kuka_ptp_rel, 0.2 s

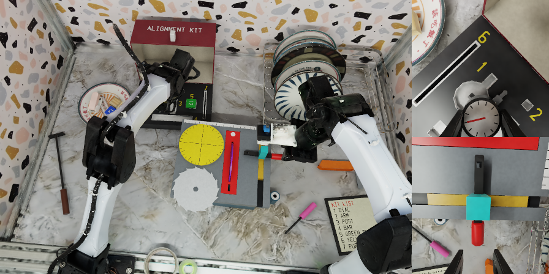R joints 16 101 93 -79 -15 -71, 311 -171 168, 0 26 -97, 100 -3 0, 32. L joints -20 139 121 -60 -24 -65, 513 200 62, 34 31 -89, 74 -67 5, 41. Camera -7 22 887, 43 2 -90, 8 -100 1

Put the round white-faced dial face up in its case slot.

R: PTP_REL {A1 0.00, A2 0.02, A3 0.04, A4 0.06, A5 -0.14, A6 0.07}
L: PTP_REL {A1 -0.01, A2 -0.22, A3 -0.32, A4 0.24, A5 0.08, A6 0.13}
L: GRIP(0.0)
